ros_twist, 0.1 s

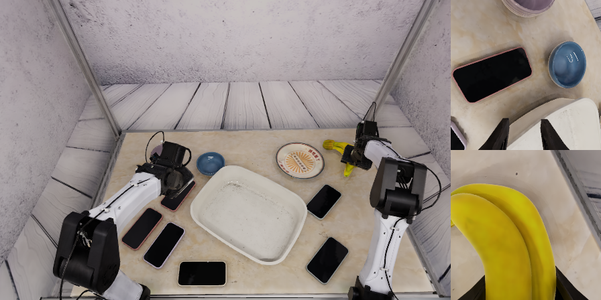R 534 -456 39, 43 -22 -88, -44 -90 1, 50. L 374 208 133, 52 -7 -85, 57 -71 41, 33. Camera -146 37 885, 66 2 -75, 1 -100 -2

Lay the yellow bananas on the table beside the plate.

right_twist: {linear: {x: 0.000, y: 0.000, z: 0.000}, angular: {x: 0.00, y: 0.00, z: 0.00}}
right_gripper: {position: 0.087}
left_twist: {linear: {x: 0.000, y: 0.000, z: 0.000}, angular: {x: 0.00, y: 0.00, z: 0.00}}
left_gripper: {position: 0.032}
